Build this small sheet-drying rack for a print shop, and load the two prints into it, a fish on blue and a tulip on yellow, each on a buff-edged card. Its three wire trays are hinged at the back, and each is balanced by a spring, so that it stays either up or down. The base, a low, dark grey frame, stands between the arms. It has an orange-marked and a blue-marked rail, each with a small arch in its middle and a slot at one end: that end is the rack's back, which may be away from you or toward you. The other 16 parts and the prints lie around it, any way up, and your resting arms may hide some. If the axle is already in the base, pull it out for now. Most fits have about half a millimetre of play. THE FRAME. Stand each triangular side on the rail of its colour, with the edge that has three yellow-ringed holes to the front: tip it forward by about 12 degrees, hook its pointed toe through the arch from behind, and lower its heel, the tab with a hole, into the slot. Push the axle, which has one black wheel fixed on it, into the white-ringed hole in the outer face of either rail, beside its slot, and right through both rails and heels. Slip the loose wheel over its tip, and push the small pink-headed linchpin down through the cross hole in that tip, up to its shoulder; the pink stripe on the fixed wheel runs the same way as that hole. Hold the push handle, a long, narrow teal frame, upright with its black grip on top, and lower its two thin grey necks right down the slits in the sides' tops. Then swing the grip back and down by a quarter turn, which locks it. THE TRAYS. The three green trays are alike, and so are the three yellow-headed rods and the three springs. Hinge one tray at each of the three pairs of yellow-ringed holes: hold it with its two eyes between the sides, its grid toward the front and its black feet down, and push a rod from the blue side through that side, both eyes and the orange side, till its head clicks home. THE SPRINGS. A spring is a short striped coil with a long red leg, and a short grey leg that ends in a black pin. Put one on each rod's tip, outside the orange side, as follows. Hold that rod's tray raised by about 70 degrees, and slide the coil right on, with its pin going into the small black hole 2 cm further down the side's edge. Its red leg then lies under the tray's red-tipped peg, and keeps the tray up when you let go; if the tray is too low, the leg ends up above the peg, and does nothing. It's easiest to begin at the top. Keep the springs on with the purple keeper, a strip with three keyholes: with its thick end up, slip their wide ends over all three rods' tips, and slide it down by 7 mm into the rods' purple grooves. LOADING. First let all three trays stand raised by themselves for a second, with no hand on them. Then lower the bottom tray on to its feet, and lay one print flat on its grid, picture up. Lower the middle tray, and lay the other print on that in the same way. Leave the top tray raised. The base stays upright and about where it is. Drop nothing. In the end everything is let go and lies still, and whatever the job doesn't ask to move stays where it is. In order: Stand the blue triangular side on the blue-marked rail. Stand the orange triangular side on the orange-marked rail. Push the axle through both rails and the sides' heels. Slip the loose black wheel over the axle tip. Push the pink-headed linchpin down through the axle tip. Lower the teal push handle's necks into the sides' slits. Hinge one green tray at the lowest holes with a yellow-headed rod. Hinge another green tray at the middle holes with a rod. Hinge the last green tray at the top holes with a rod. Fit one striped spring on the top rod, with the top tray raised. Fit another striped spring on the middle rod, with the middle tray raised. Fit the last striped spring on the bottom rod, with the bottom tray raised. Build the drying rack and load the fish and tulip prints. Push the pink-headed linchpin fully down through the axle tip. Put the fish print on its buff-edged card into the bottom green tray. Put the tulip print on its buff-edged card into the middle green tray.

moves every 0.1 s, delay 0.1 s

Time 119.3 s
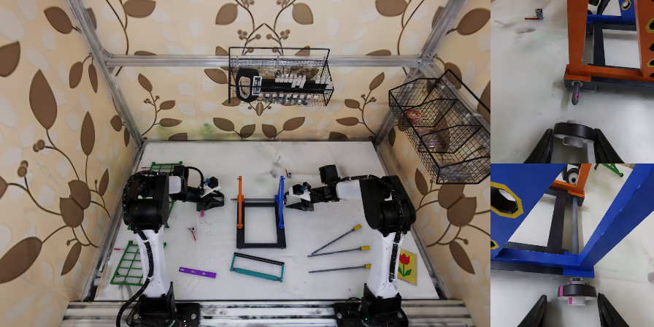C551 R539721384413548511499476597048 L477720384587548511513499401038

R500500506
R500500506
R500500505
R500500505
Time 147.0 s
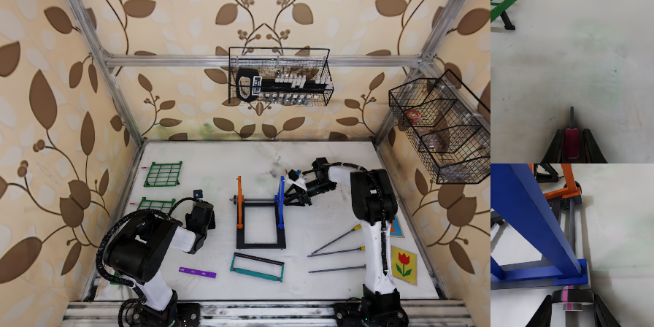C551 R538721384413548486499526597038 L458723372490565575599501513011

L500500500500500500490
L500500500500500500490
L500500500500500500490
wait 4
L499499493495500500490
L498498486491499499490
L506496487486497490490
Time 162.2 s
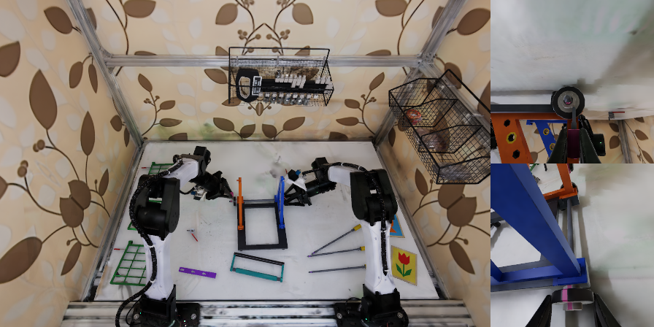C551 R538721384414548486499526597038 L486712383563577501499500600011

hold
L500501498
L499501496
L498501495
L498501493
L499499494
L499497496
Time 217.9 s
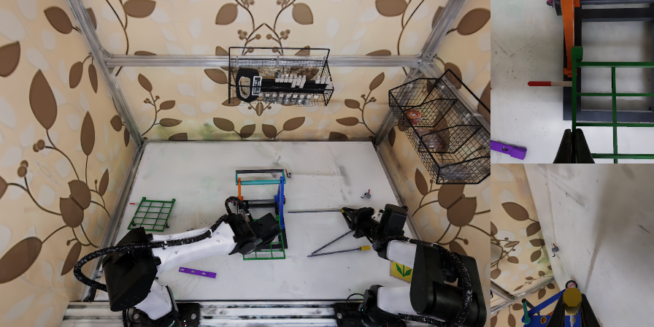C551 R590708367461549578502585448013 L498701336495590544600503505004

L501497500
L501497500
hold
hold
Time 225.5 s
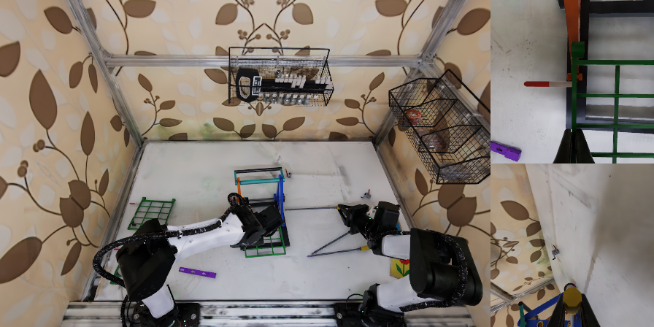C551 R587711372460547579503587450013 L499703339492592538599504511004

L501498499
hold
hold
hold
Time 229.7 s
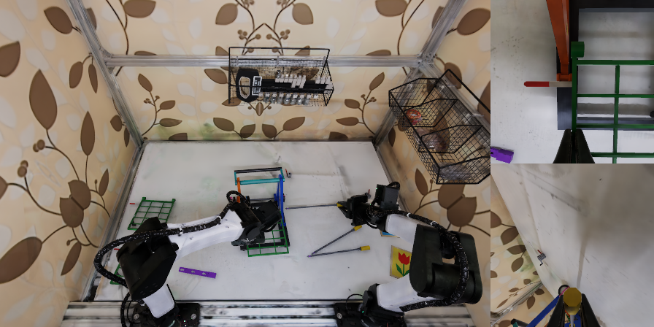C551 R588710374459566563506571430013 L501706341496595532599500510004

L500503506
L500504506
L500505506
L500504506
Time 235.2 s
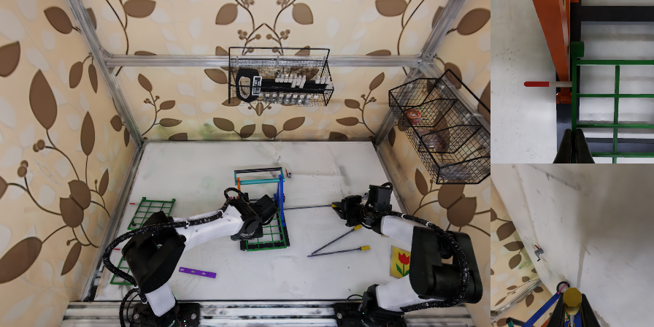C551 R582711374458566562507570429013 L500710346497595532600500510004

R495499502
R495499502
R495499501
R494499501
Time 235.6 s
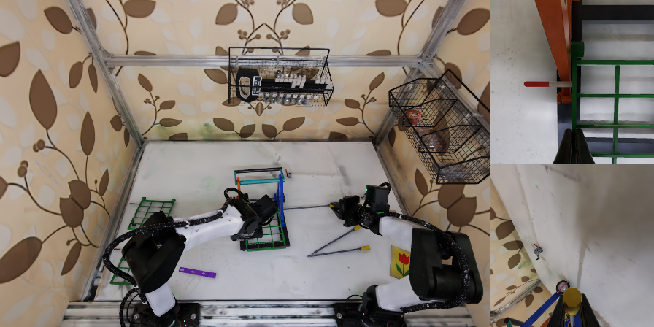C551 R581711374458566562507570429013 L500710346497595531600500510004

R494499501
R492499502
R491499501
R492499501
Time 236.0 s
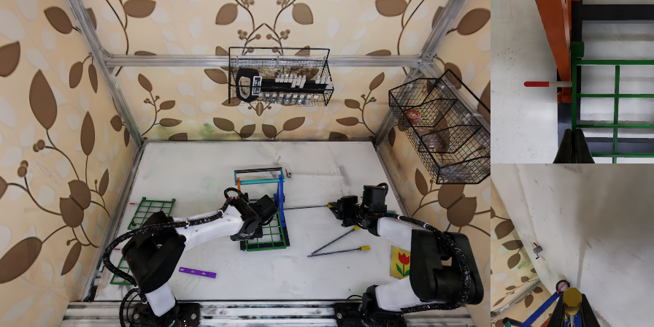C551 R578711374458566562507570429013 L500710346497595531600500510004

R492499501
R492499501
R492499501
R492499501
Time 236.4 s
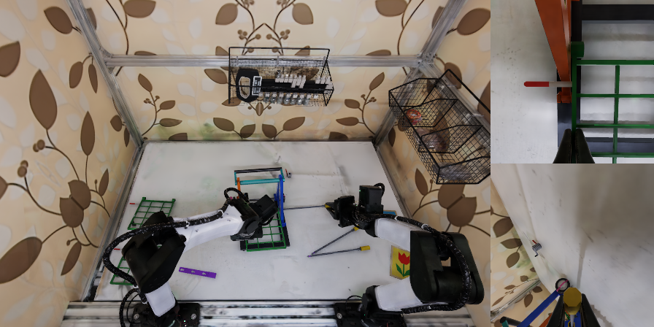C551 R576711373458566562507570429013 L500710346497595531600500510004

R492499501
R492499501
R492499501
R492499501
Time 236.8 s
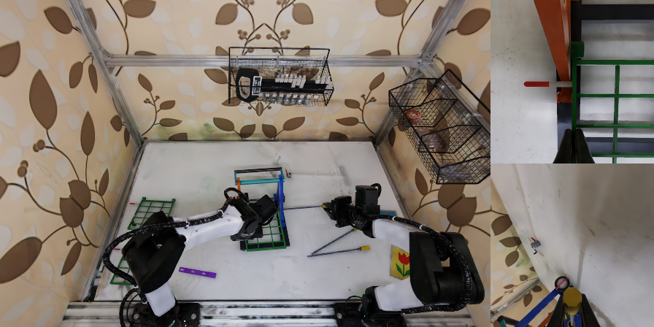C551 R573711373458566562507570429013 L500710346497595531600500510004

R493499501
R493499501
R492499501
R493499501
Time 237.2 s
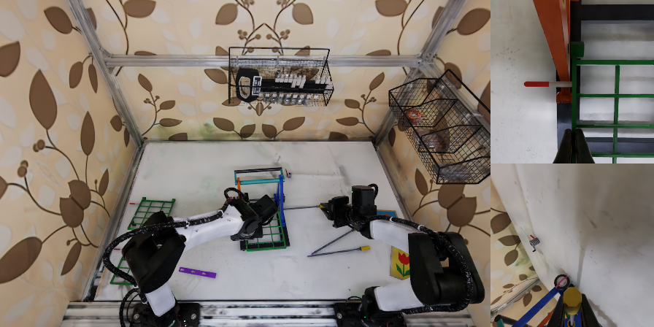C551 R571711373458566562507570429013 L500710346497595531600500509004

R492499501
R492499501
R493500501
R493500501
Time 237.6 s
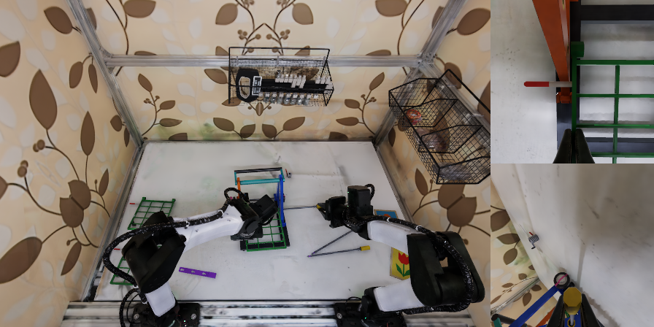C551 R568711373458566562507570429013 L500710346497595531600500509004

R493500500
R493500501
R493500501
R492500500
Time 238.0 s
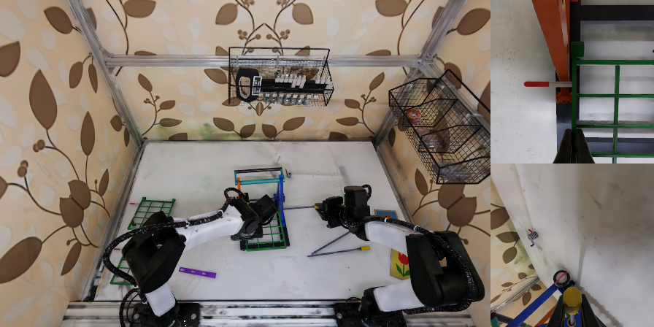C551 R566711372458566562507571429013 L500710346497595531600500509004

R493500501
R492500500
R492500500
R493500500
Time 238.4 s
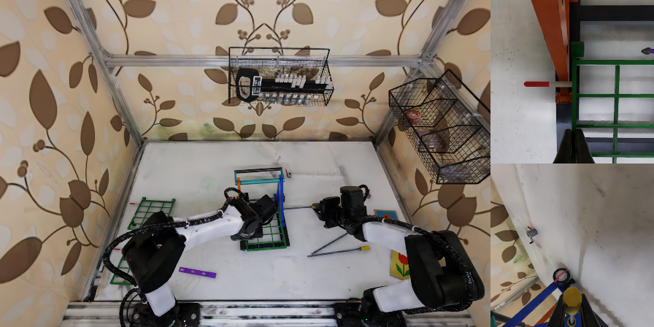C551 R563711372458566562507571430013 L500710346497595531600500509004

R493501501
R492501500
R492501501
R491501501
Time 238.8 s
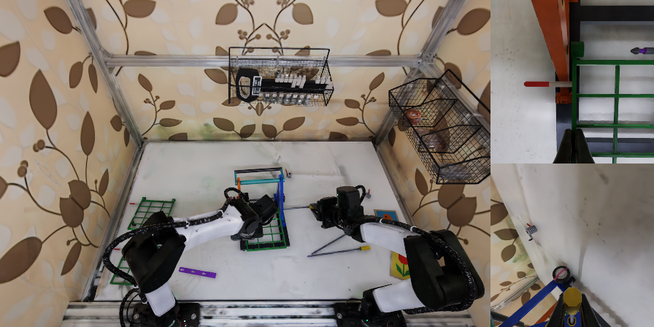C551 R561710372459566562507571430013 L500710346497595531600500510004

R491501501
R491501501
R491502501
R490502501
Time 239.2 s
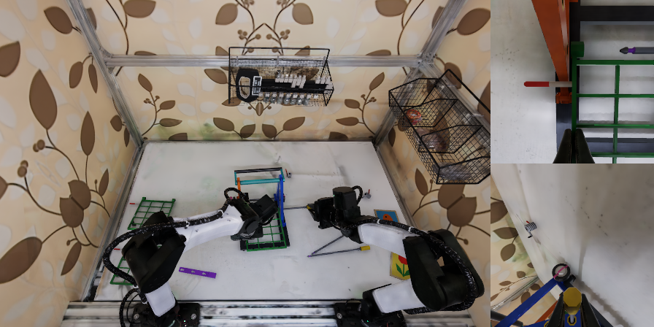C551 R559710372459566563507571430013 L500710346497595531600500510004

R490502501
R489502501
R489502501
R488502501499499500490
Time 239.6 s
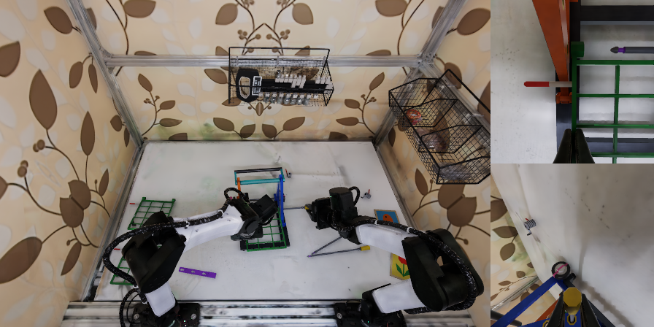C551 R557710371460566563507571430013 L500710346497595531600500510004

R491502501
R492502502
R494501502
R494501502
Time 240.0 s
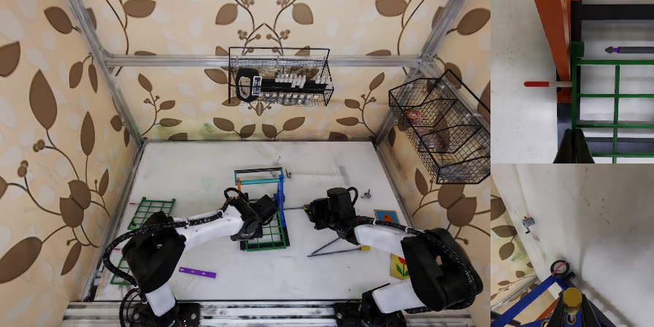C551 R556710371460566563507571430013 L500710346497595531600500510004

R494501502
R494501502
R495501502
R498501501
hold
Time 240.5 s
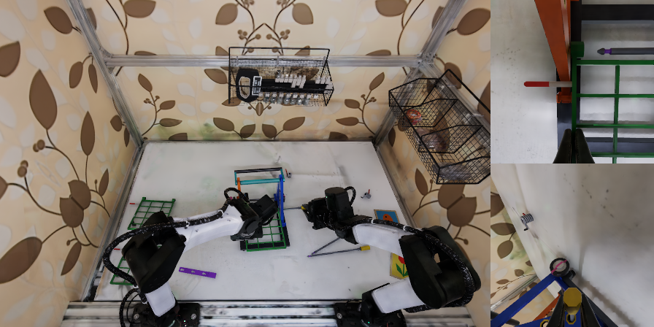C551 R554711371459567562508571430013 L500710346497595531600500510004

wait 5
R500500501 L501500499
R498500500 L502500498
R496500500 L502500498
R496500499 L502500499
R496501499
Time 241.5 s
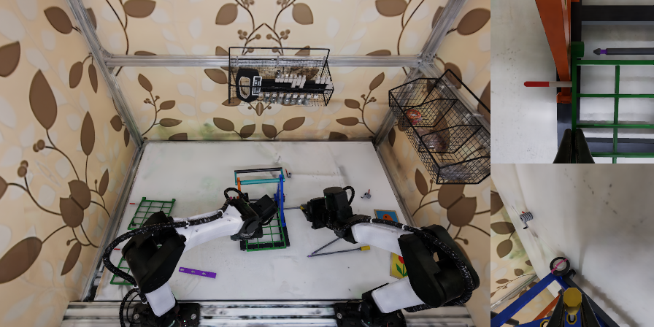C551 R553711371458567562508571430013 L500710346497595531600500510004

R495501499
R495501499
R495501499
R495501499
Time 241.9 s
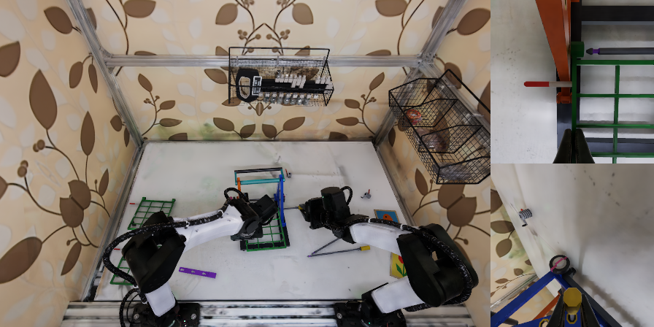C551 R551711371458567562508570429013 L500710346497595531600500510004

R495501499
R496501500
R496501500
R495501499
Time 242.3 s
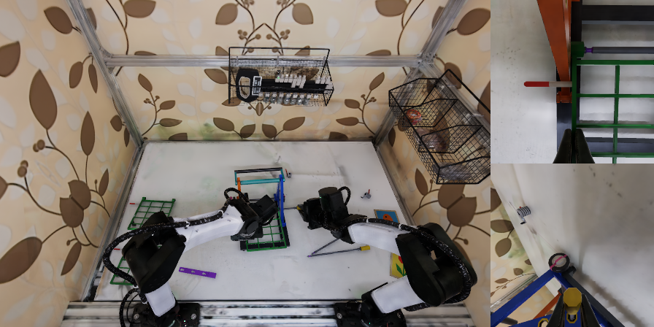C551 R550711371458567561508570429013 L500710346496595531599500511004

R494500499
R495500500
R495500500
R495500499
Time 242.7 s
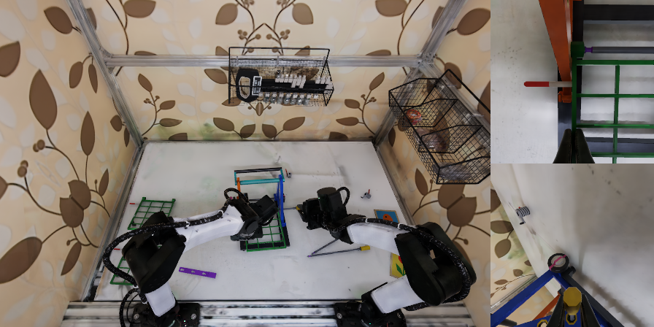C551 R550711371459567562507570429013 L499710346496595531599501511004

R495500499
R496499499
R496499499
R496500499
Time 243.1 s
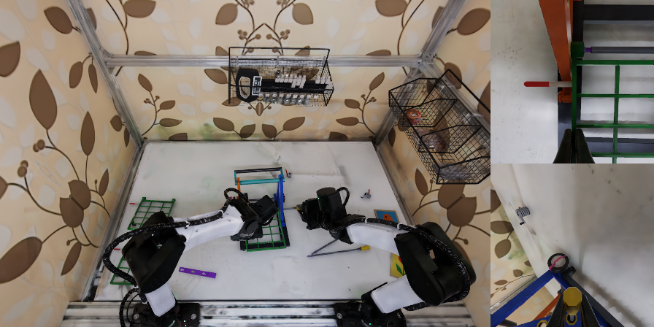C551 R549711371460567562507570429013 L499710346496595531599501511004

R496499500
R497499500
R497500500
R499500500500500500518
R501500500500500500518
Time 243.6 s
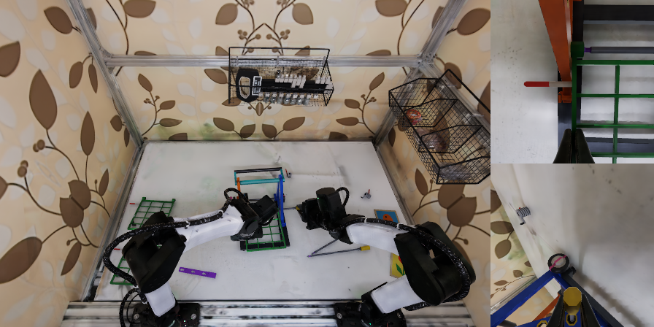C551 R549711371460567562508570429015 L500710346496595531599500511004

R501500499500500500515 L501500500500501500497
R505498502500501500500 L497500498500502501497
R510498501500500500500 L496500498
R514498500500499500500 L496500498499500501497
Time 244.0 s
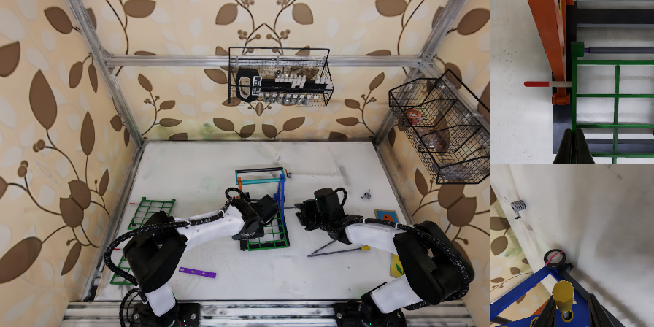C551 R547712370458568560509569429030 L501709346498595533600499510004

R522497501 L496500497
R530496501 L496500498
R532495501501502499500 L496500498
R529495500501503500500 L496500498
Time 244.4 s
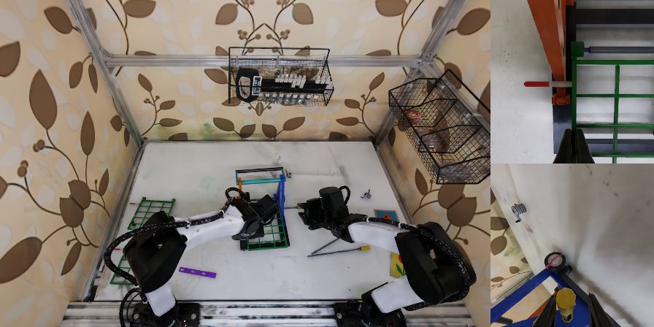C551 R552711371457567560510570429030 L501709346498595533600499509004

R521498498501503500500 L497500497
R516500497500503500500 L497500497
R513500497500503499500 L497500497
R512498498501503499500 L497500497
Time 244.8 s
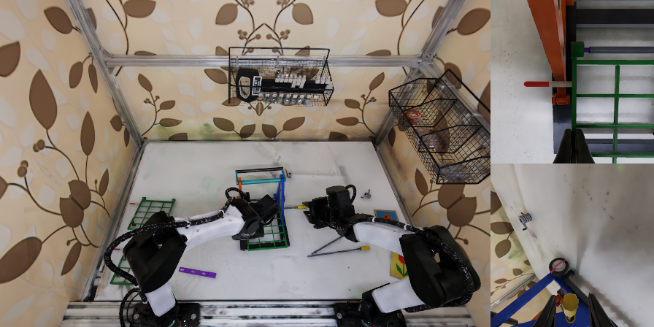C551 R555711371458567560509570429030 L501709346497595533600499509004

R512498499501503499476 L497500497
R512498499501503500476 L498500498
R512498499501503500489 L498501499
R510499499501503500493 L499501499
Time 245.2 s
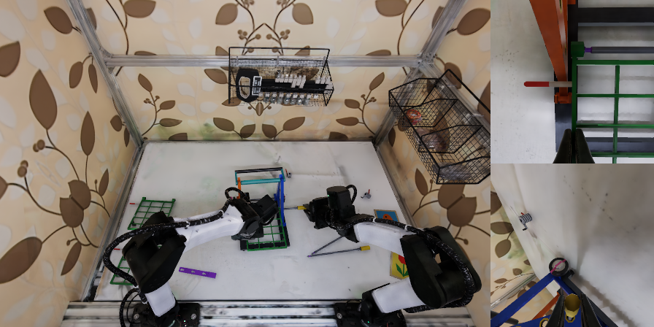C551 R556710371458567561509570429014 L500709346497595532600500509004

R506499500500502500493
R503499501500501500492
R502499501
hold
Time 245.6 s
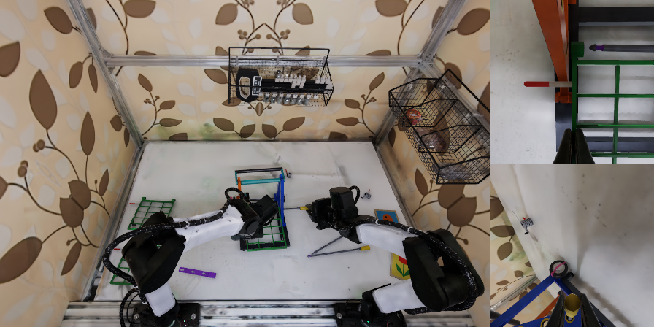C551 R557710371459567561508570429014 L500709346497595532600500509004

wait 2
R500498500501501500490
R499498500501502499490
R497498500
R495499500
R494499500
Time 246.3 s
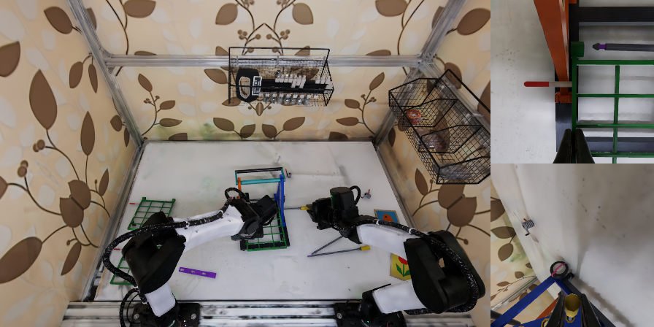C551 R558710371460568562508570429014 L500709346497595532600500509004

R492499500
R491499500
R491499501
R491499501
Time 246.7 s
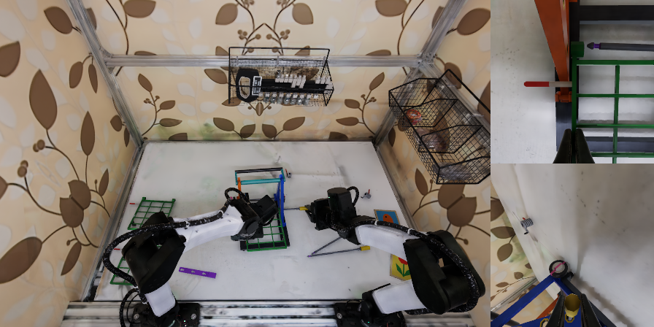C551 R556710370461568562508570429014 L500709346497595532600500510004

R490498502
R489499502
R489499502
R487498502
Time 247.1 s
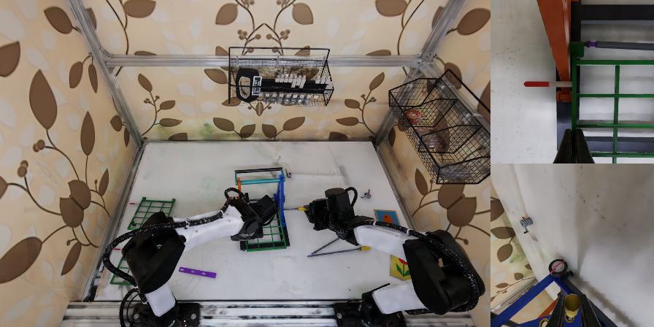C551 R555710370462568563507570429014 L500709346496595531600500510004

R485498502
R485498502 L502499501
R484499502 L502499501
R482499502 L502499501
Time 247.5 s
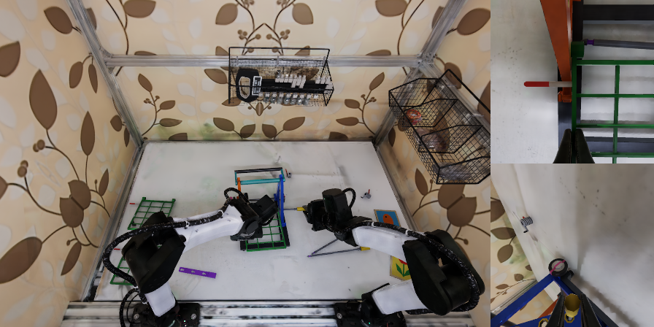C551 R554710370464568564507570429014 L499709346496595531599501510003

R482499503501498502490 L502499501
R500500500500500500490 L502499501
L502499501
L502500501
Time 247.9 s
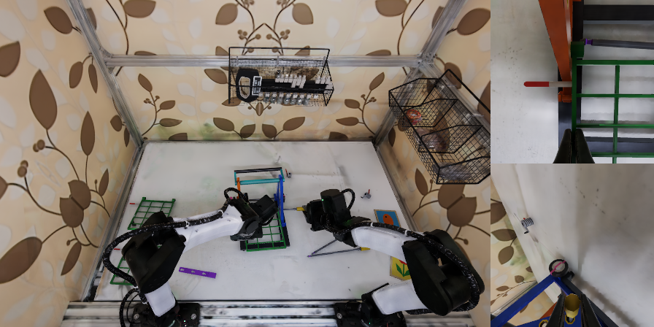C551 R554710370465568564506570429014 L500709346496595531599500510003

R497500499 L502500501
R497501499
R497501499 L502500501
R497501499
R497501499
R498501499
R500501499
R501501500
R503500500
R504501500
R505501501
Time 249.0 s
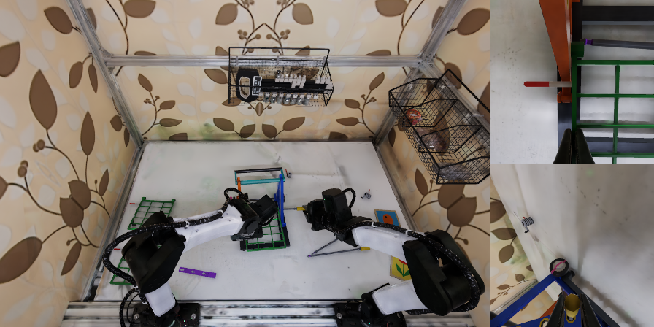C551 R554710370463568564506570429014 L500709346497595532599500510003

R506502502
R507502503501501498490
R507503503500502498490
R507504503500502497490
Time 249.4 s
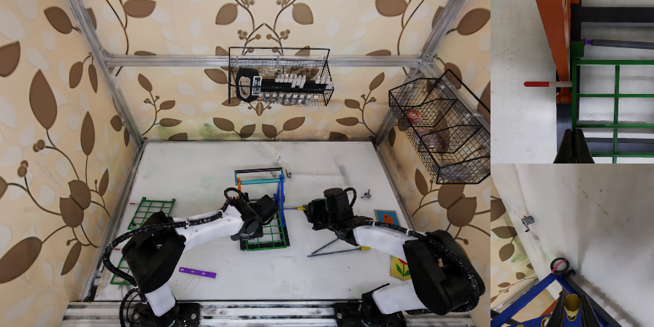C551 R555710370462567563506570429014 L500709346497595532599500510003

R507504503500502497490
R507504503500502497490
R506504503500502498490
R506504503500502498490
R506504503500502497490
R505504502500502498490
R505504502500503498490
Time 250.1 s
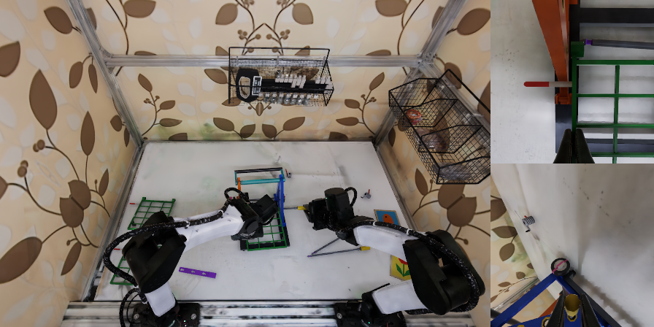C551 R555710370461567563507571429014 L500710346497595532599500510003

R505503502499503498490
R505503501499503498490 L499499499
R505503501499503498490 L499499499
R505503501499503498490 L499499499
R505503501499503498490 L499499499
R505503501499503498490 L499499498
R505503501499503498490
R505503501499503498490
R505503501499503498490
R505503501499503498490
R505503501499503498490
R505503501499503498490
R505503501499503498490
R505503501499503498490
R505503500499503498490
R505503500499503498490
R505503500499503498490
R507503500499503498490
R509503500499502498490
R511502500499502498490
R513502500499502498490
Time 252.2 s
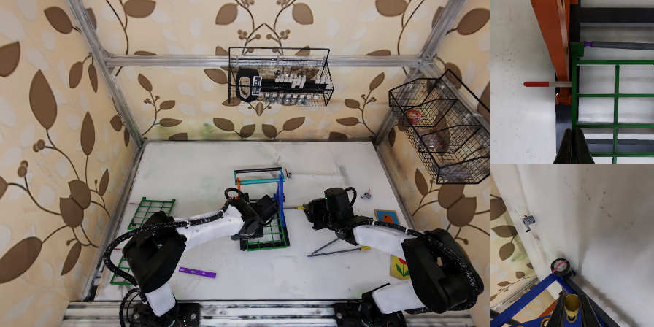C551 R555710371461567563508571430014 L500710346497595532600500510003

R515502500499503498490
R516501500499504498490
R514501499499504498490
R510501498499504499490
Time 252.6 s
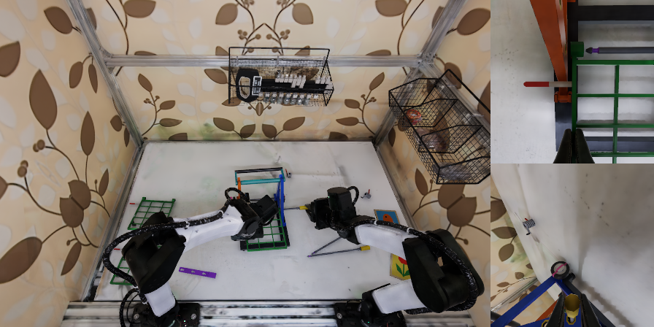C551 R557710371461567563508570429014 L500709346498595532600500509003

R508500498500503499490 L499501502
R507500498499503499490 L499501502
R507500498499503499490 L499501502
R507500498499503499490 L499501502
R507500498500503499490 L499501502
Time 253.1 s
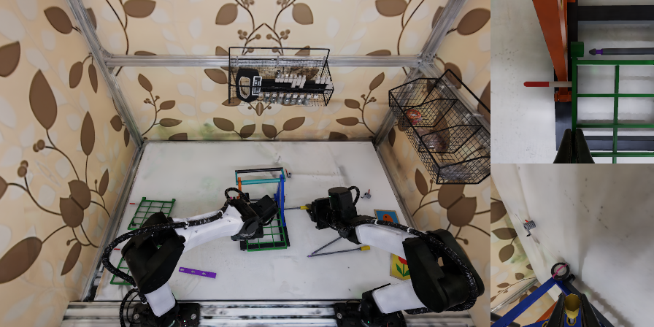C551 R558710371462568563508570429014 L500709346498595532600500509003

R505500498 L499501501
R503501499 L499501501
R501501499 L499501501
L499501501
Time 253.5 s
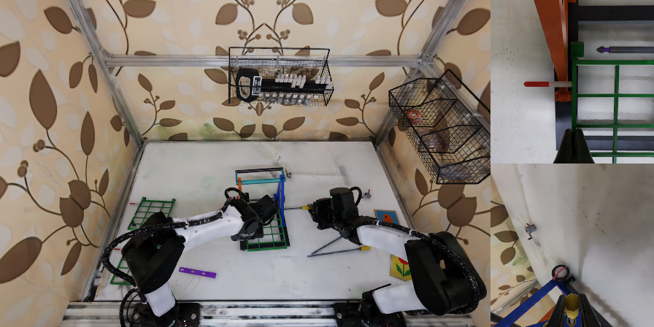C551 R559710371463568564507571429014 L500709346497595532600500509003

L499501501
hold
hold
hold
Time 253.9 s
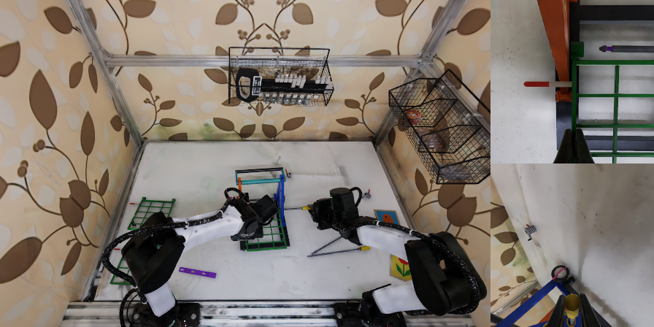C551 R560710371464568564506570429014 L500709346497595531600500509003

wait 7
R497500500 L499501502
R494499501500499501490 L499501504
R493500502500498502490 L499501503
R492500503500498503490 L500501503
R490500503500498503490 L500501502
R488501503500497504490 L501501502
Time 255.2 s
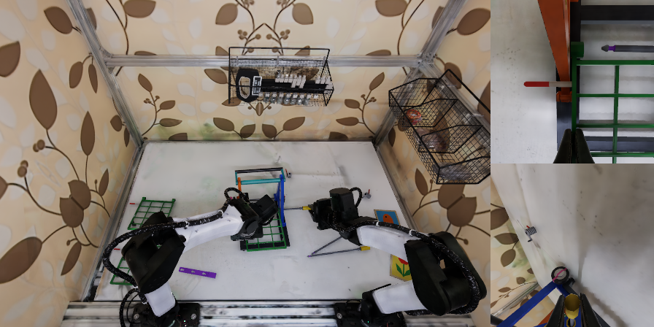C551 R560711371465568564506570429014 L500709346497595531600500510003

R489501503500497503490 L501500502
R489501502499497503490 L501500502
R490501501499497503490 L502500501
R490501501499497503490 L502500501
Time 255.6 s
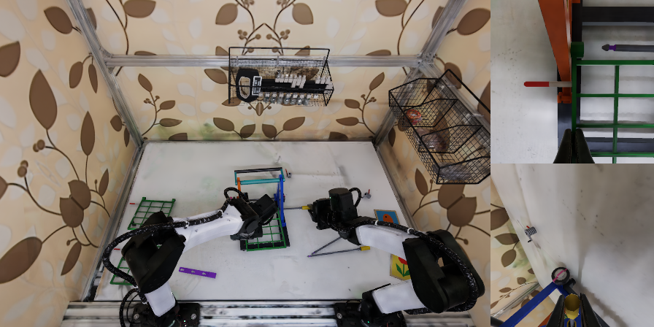C551 R559711371465568565505570429014 L500709346497595531599500510003

R490500501499496503490 L502500501
R490500501499496503490 L501500501
R490499501500496503490 L501501501
R491499500500496502490
R492498499500497502490
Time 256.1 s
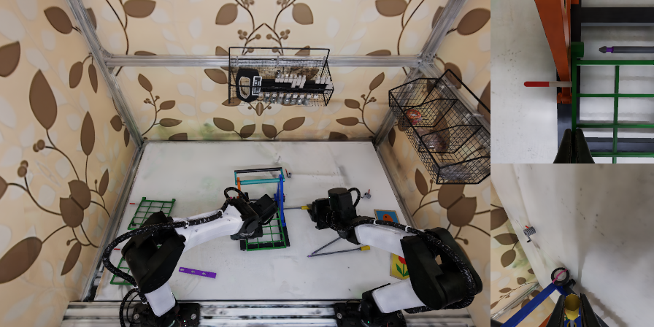C551 R558712372464567564505570429014 L500709346497595532600500509003

R494498499500497502490
R496498499
R497498500
R498498500
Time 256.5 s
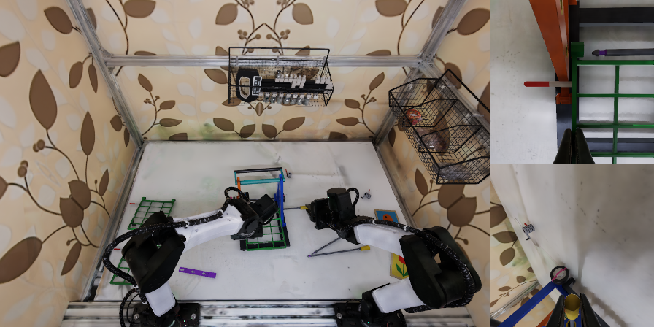C551 R558712372463567564506570429014 L500709346497595532600500508003

R498498500
R498498500
R499498500
R499498500
R499498500
R498498500
R498498500
R498498500
R499498500
R499498500
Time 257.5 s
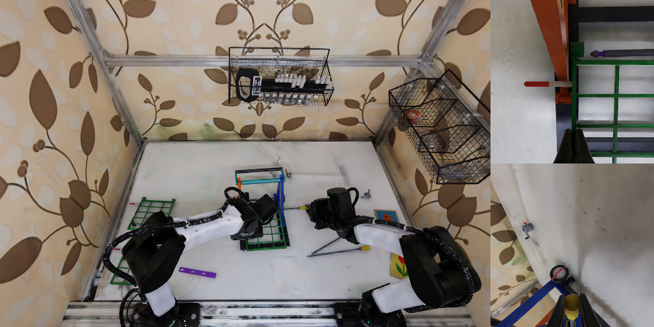C551 R557712372462567563506570429014 L500709346497595532600500509003

R499498500
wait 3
R499499500500501500490 L501500499
L501501498
L501501498
R498499500
R497499500
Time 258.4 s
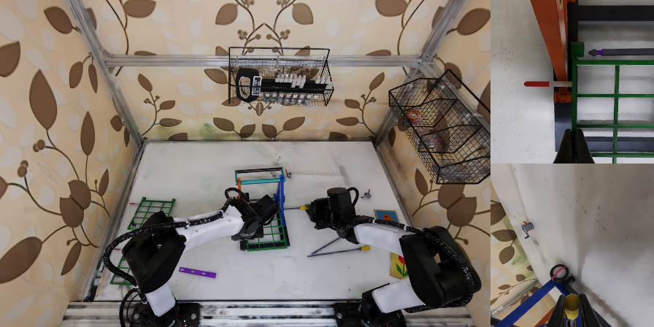C551 R557711372461567563506570429014 L501709346498595532600499509003

R496499500
R496499500
R496499500
R495499501
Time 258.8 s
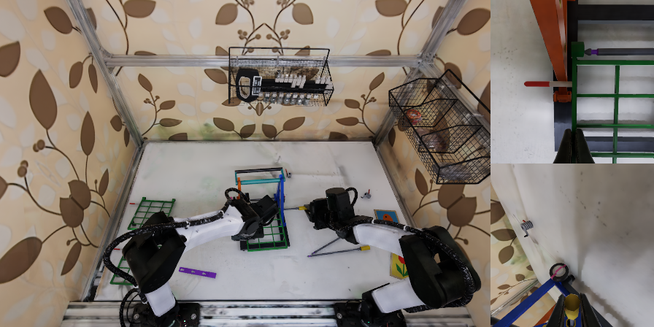C551 R556711371462568563506570429014 L501710346497595532600500510003

R494499501
R493499501
R493499501
R493499501
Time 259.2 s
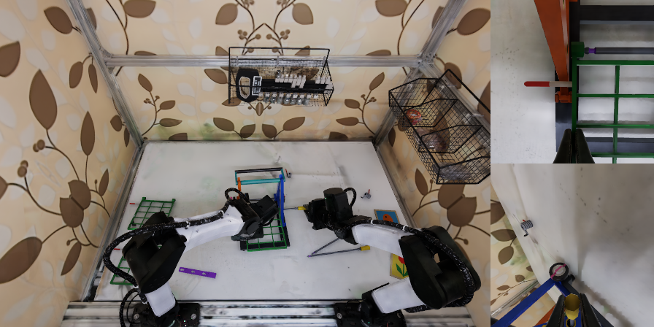C551 R555711371463568563506570429014 L500710346497595532600500510004

R493500501
R492500501
R492500501
R495501501
